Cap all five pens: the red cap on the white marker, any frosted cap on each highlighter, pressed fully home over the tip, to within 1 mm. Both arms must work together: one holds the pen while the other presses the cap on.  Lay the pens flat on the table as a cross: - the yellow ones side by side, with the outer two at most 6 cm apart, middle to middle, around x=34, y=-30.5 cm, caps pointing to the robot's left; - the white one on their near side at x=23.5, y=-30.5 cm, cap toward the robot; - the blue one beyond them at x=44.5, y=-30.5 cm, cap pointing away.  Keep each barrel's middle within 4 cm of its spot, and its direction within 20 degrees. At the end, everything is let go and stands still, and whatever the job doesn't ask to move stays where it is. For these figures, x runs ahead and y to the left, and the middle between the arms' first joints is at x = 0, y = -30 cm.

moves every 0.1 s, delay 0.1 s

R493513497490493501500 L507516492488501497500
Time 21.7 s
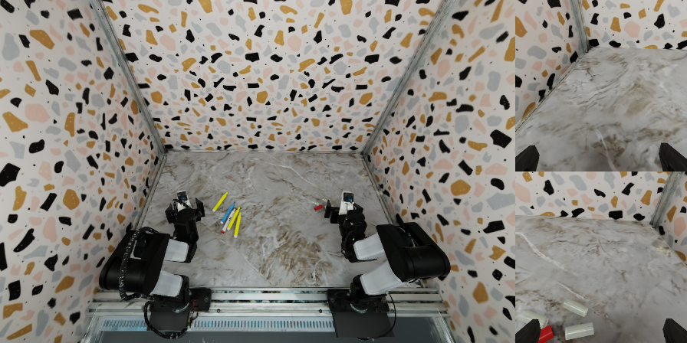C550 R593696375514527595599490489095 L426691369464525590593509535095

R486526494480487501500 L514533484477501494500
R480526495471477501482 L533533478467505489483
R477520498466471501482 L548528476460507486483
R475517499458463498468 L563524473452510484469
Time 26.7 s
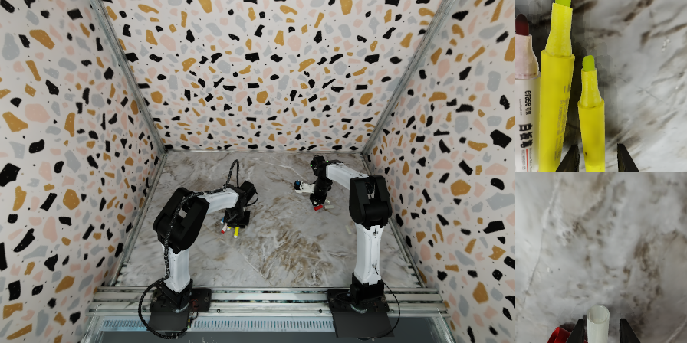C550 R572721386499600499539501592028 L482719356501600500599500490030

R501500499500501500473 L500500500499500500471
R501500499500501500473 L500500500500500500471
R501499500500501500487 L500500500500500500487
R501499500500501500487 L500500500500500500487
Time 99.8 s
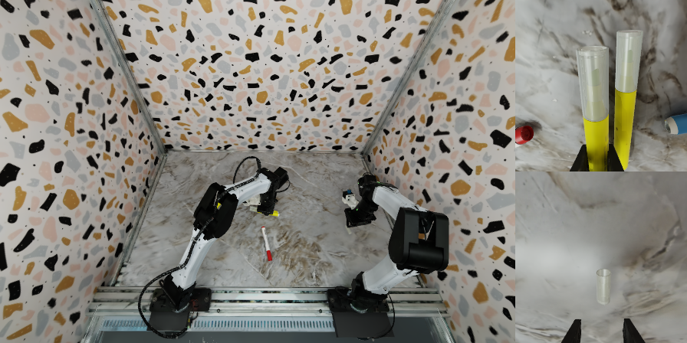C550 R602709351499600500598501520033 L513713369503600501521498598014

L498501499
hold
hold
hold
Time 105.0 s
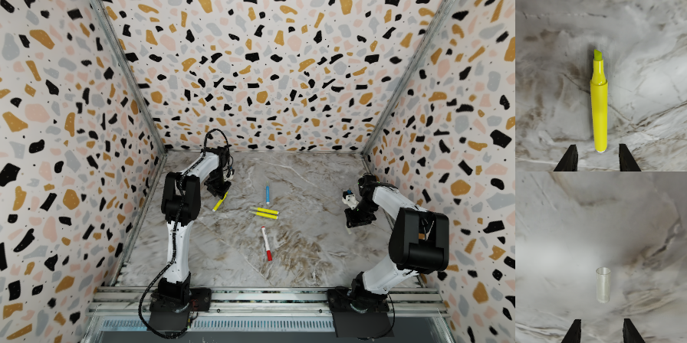C550 R602709351499600500598501519033 L459708387497600491590499456032

L501494501
L501494501
L501496500
hold
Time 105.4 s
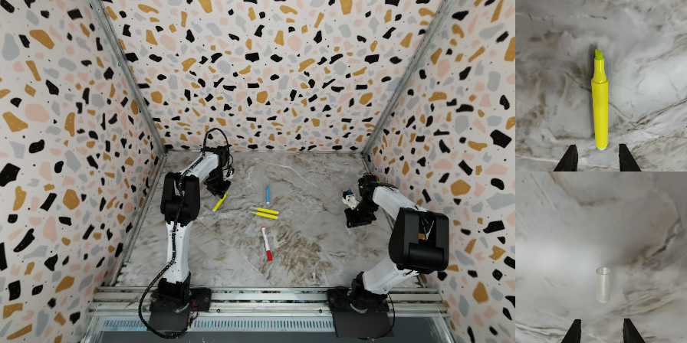C550 R602709351499600500598501519033 L459707388497600493590500455032

hold
L500503498
L500503498
L499503498
L499503498
L499503498
L500502498
L500502498
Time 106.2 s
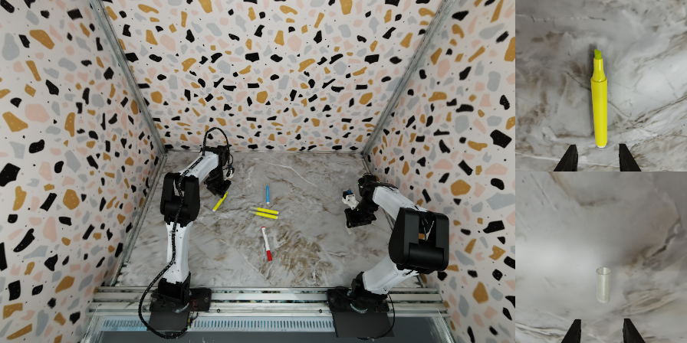C550 R602709351499600500598501519033 L460706387497600493589500455032

hold
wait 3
R501503502501499500500 L500503501
R502505503501498499500 L501506502
R502511504502498499500 L501512502
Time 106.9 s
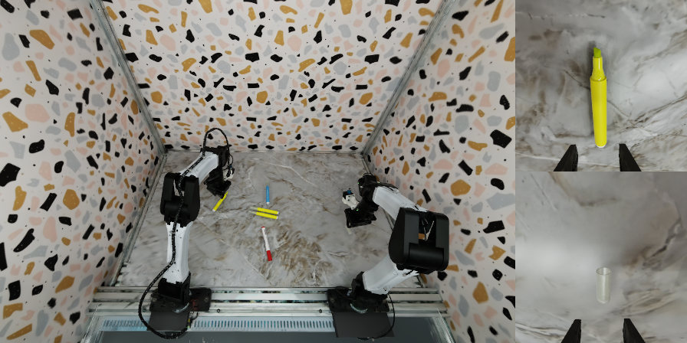C550 R602709351499600500598501520033 L459707387497600492589499455032

R502515504502497499500 L501517502
R502520504 L501524502
R502523504 L501527504
R503525504 L501529504
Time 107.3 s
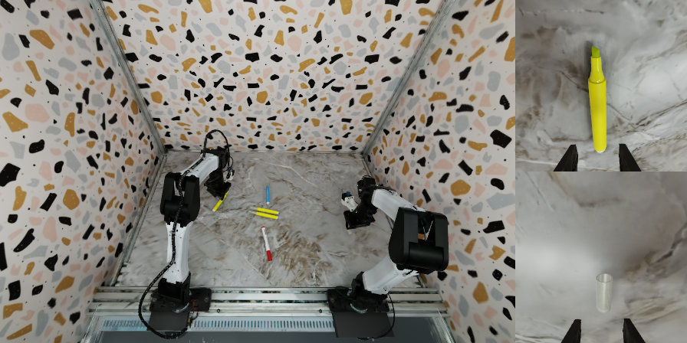C550 R602713351499600502598500521033 L459710386497600492589499455032

R502526503 L502529504
R502521502499499500500 L501527503
R502516502 L501525502
R502511502 L501520503
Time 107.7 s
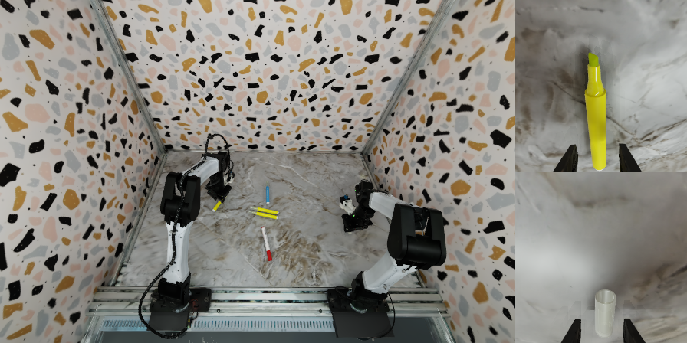C550 R602718351499600502598501522033 L459714386497600493589500455032

R501509501 L501516503
R501507500 L501514503
R500507500 L501513502
R500507499 L500513501
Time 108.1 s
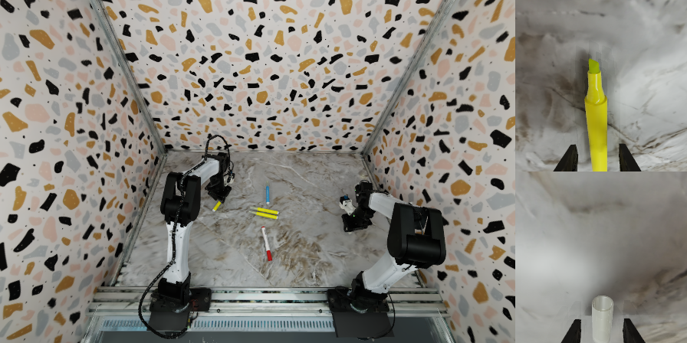C550 R603719352499600503598500522033 L459715387497600494589500455032

R500507499 L500513501
R500506499 L500512501
R500503499 L500507501
hold
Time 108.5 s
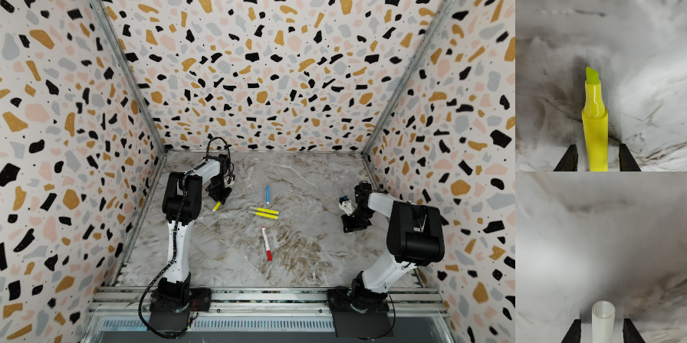C550 R603721351499600501597501522033 L459719386497600492589499455032

hold
hold
hold
R500500499499500500467 L500499500499500501468
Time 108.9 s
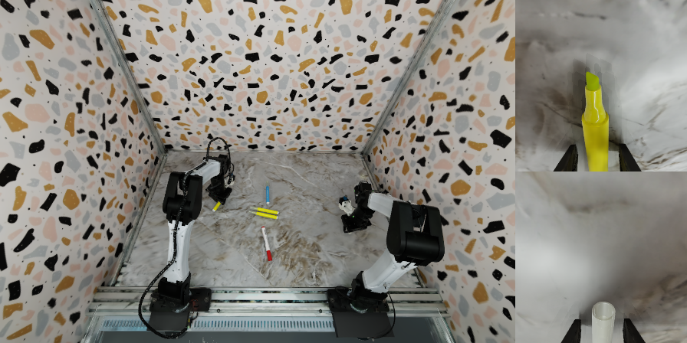C550 R603721351499600501597501522033 L460719387497600492589499455032

R500500500499500500467 L500499500499500501468
R500500500499501500487 L500498500500500500486
R500500500499501500487 L501498501500500500487
R500500500499501500487 L501499501500500500487
L500498501500500500487
R501494500 L501493501
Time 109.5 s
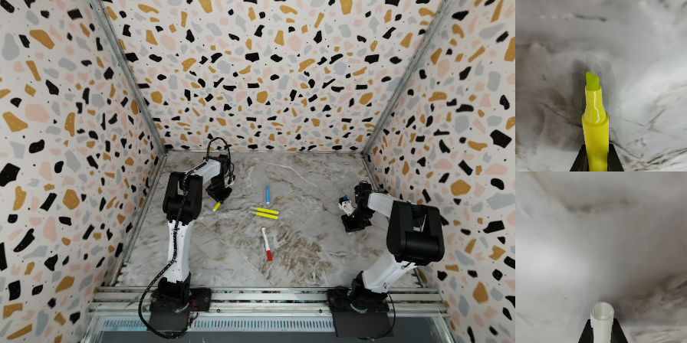C550 R603721351499600501597501522014 L460719387497600492589500455014

R501489501 L500488500
R501477501 L500479500
R501466502 L500471499
R499460503502499499490 L501465498
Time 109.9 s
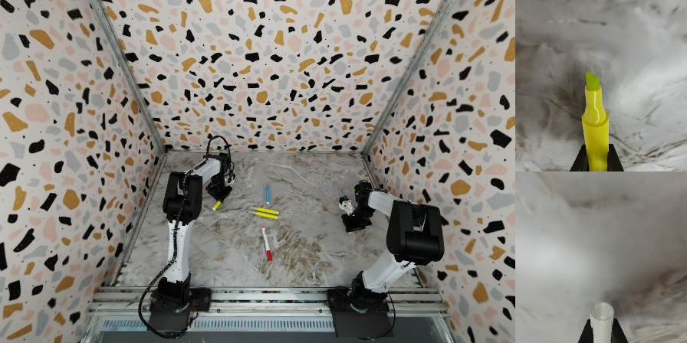C550 R603718351498600499597502522014 L460715388496600492589500455014

R498457502503498498490 L501462497
R488466505504489494490 L508468491499502497490
R479476507505481490490 L514473487498504494490
R463483515508467485490 L524478480497506491490
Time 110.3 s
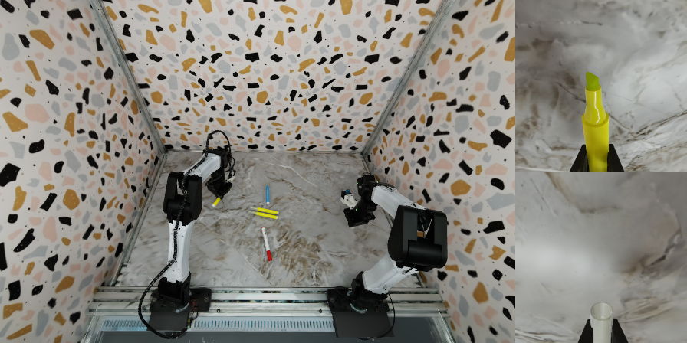C550 R600709353501600501596498529014 L461710387496599489589498454014

R455485522512458481490 L532479477496508488490
R444485530519449480490 L540479472495510485490
R436484536525444480490 L543481467493512484490
R427483539530439483490 L546483462491512483490
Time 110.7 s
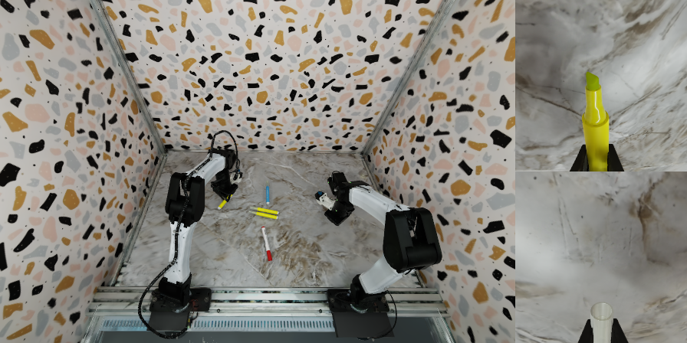C550 R580708358513598514567481572014 L472708381505599484584487447014

R420481543535436486490 L547484460490513482490
R416479544538434492490 L548484460489513482490
R413475545541434497490 L547483460489512482490
R414472543540437504490 L545483462488511483490
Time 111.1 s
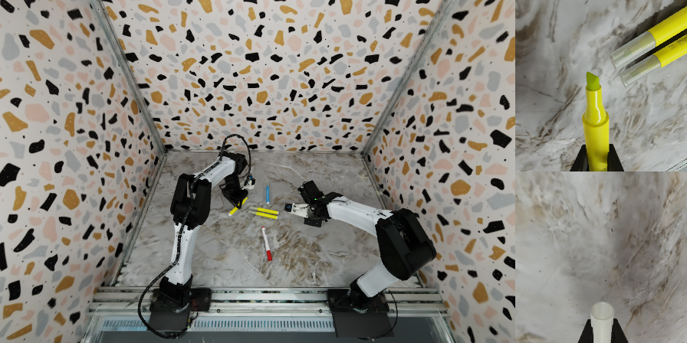C550 R558709364505592540513460591014 L484707372514596474574473439014

R413469540539439509490 L543484464488511484490
R418471532533447512490 L538486469488509486490
R424477523528453512490 L535489475489508488490
R438481514521464511490 L527494482491506491490
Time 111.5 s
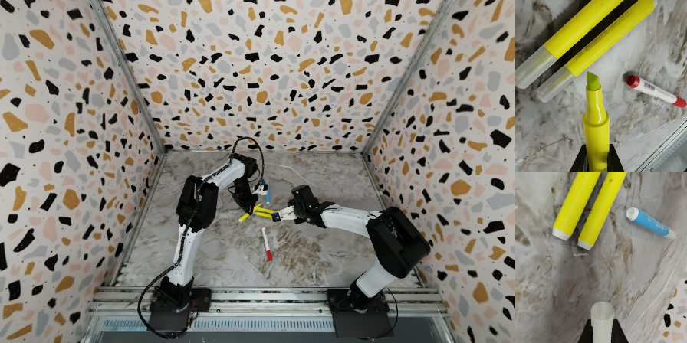C550 R535708374469577556466436569014 L498703363522590463562458434014

R450482508517474510490 L520497485492504493490
R464480505513484508490 L512497490494502495490
R473478503511490507490 L507495493495501495490
R481479504509494507490 L504495495496500496490
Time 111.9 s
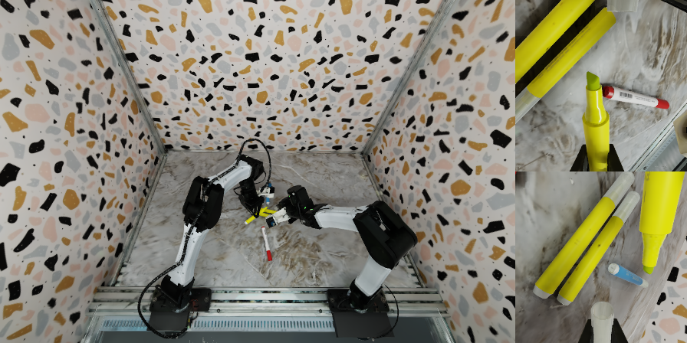C550 R525709374455572554456430557014 L502704361523588459558454433014

R486480506508497506490 L503496494496500496490
R488481506508498506490 L503496494496500497490
R489482506507498506490 L503497495496500497490
R489482506507498505490 L502497496497500497490
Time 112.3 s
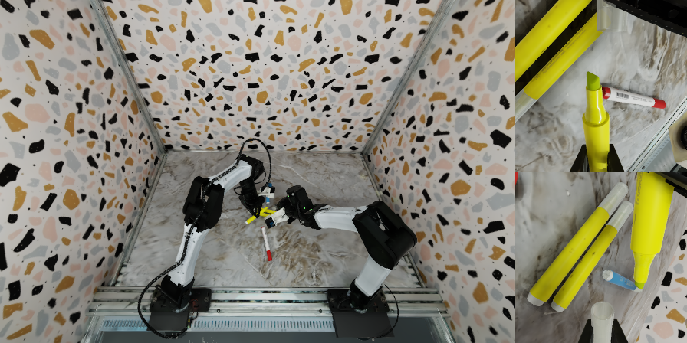C550 R524708374454570554456429555014 L503703360524588458558452434014

R491484505506499505490 L501498497
R494487503505499504490 L501499498
R496490503503500503490
R499493501
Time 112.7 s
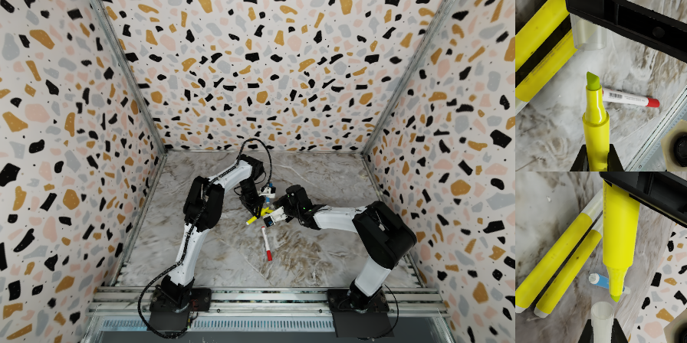C550 R522705376450566557458425551014 L504703359526586456556450434014

R500495500
R500496500
R501497499
hold
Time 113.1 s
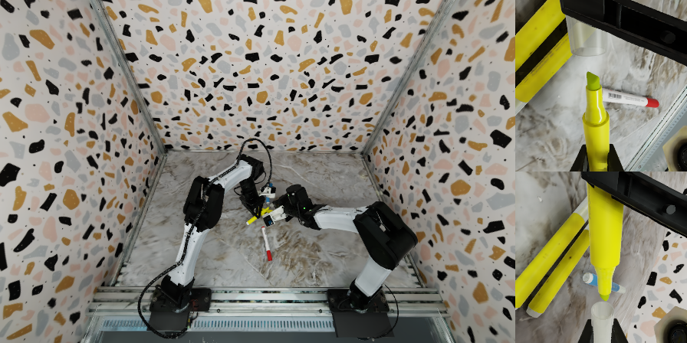C550 R521704376450565557459424550014 L504703359526586456556449434014

hold
R501502499
R501502499
R501502499
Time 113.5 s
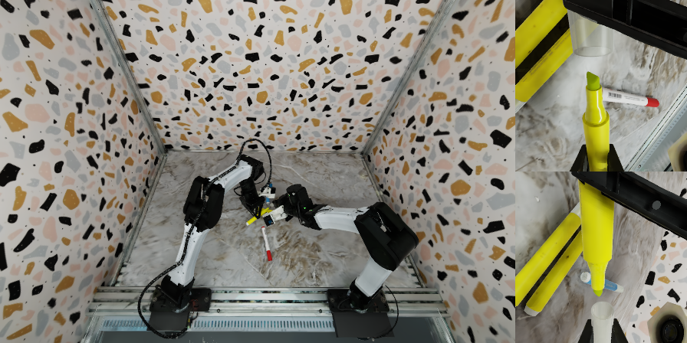C550 R521703376450564558459424550014 L504703359526586456556449435014

R501502499
R501502499
R501502499
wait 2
R500503499500499499490
R500505498500499498490
R498504497
R496504496
R495503496
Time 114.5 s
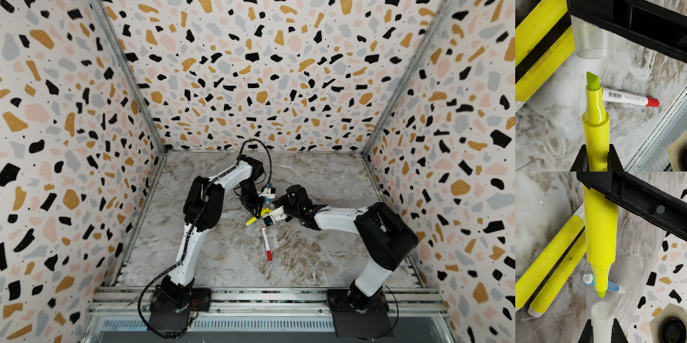C550 R521704375449565557459424550014 L504703359526586456556449435014

R496503496
R494502495
R492502494
R491502493 L501500502
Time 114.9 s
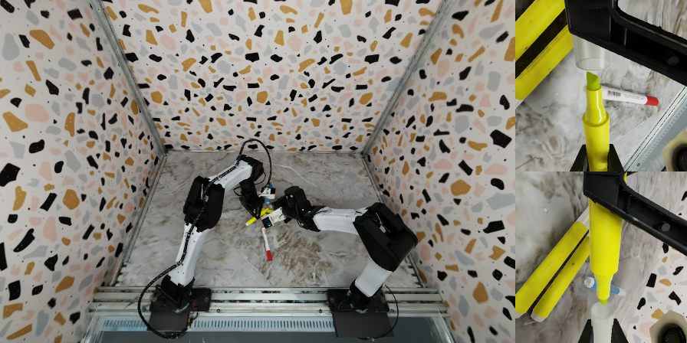C550 R519704373450565557457424550014 L503703358526585455556449435014

R491502493 L501501502
R491501494 L502500503
R490501492500500500490 L503500504502500499490
R487500490500499501490 L504499506503500498490
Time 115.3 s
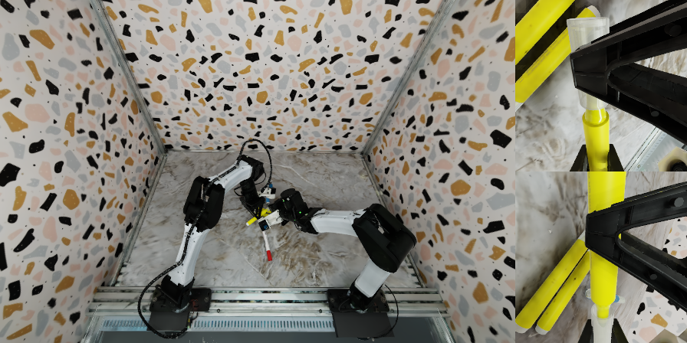C550 R516704371449565556458424550014 L504703359526586455556449435014

R485500489500497502490 L506499509504500497490
R486500489500496502490 L507499510505500496490
R485499488500495502490 L509499511505500496490
R485499489500494502490 L509499511505499495490
